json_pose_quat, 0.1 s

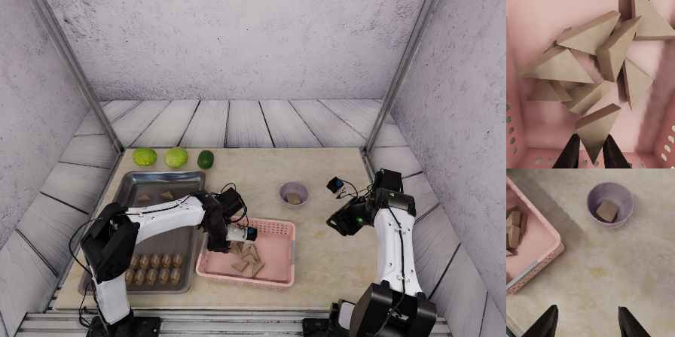R 266 -312 190, 43 37 -82, 64 -77 -1, 54. L 235 28 55, -2 -15 -99, -100 2 2, 19. Camera -166 -79 887, 67 2 -74, 1 -100 -2
{"right": {"position": [0.266, -0.312, 0.190], "rotation": [0.104, -0.898, -0.325, -0.279], "gripper": 0.054}, "left": {"position": [0.235, 0.028, 0.055], "rotation": [0.059, 0.697, -0.713, 0.045], "gripper": 0.019}}

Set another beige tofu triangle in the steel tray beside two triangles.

{"right": {"position": [0.266, -0.312, 0.191], "rotation": [0.104, -0.898, -0.324, -0.279], "gripper": 0.055}, "left": {"position": [0.238, 0.025, 0.066], "rotation": [0.059, 0.696, -0.713, 0.059], "gripper": 0.016}}
